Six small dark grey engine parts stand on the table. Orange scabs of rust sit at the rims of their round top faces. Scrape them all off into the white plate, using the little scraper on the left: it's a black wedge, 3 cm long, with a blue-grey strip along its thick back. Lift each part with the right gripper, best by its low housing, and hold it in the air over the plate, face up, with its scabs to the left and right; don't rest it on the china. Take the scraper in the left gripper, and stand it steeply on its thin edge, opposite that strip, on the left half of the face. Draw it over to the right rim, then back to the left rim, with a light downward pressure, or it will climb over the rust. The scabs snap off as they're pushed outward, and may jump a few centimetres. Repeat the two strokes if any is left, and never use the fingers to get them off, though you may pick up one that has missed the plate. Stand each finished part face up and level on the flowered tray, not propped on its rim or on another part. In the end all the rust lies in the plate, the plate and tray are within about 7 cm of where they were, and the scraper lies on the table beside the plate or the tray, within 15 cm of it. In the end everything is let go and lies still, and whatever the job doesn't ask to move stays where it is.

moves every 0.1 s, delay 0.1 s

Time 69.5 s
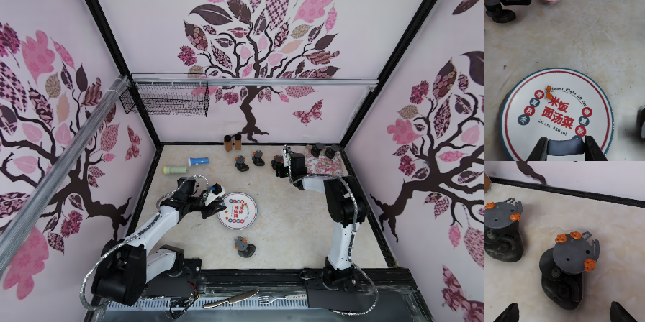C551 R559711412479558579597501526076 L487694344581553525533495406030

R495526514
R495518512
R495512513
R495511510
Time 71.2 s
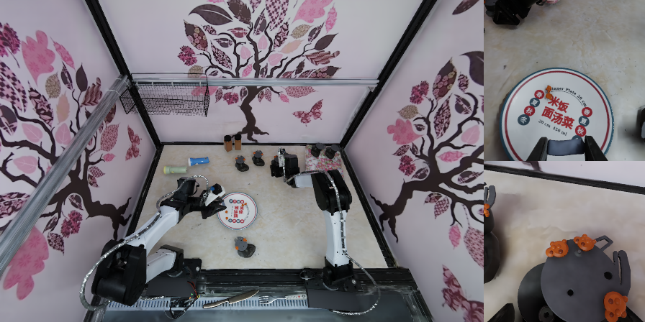C551 R557725421479558578597501526080 L487694344581553525533494406030

R499502500
hold
hold
hold
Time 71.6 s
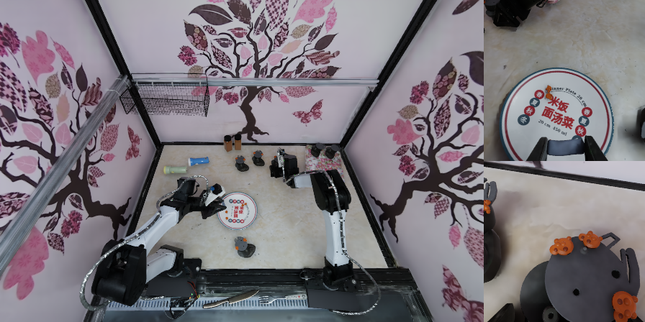C551 R557726421479559578597501526080 L487694344581553525533494406030

R501500500501501500460
R500500500500501500460
R500501500500500500460
R500501499500500500460
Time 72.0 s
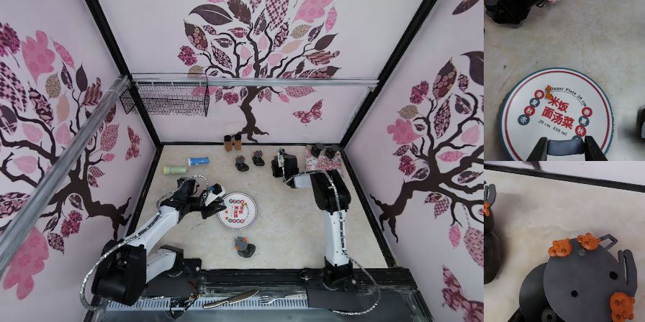C551 R557725421479558579597501525055 L487694344581553525533494406030

R500501499500500500460
R500501499500500500460
R501483497
R501465495
R502447493
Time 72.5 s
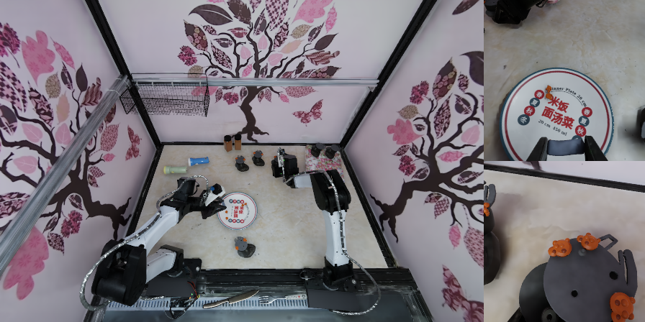C551 R557725421479559578597501525055 L487694344581553525533494406030

R502431493
R501432499505500501490
R499440505508500501490
R498454508509500502490
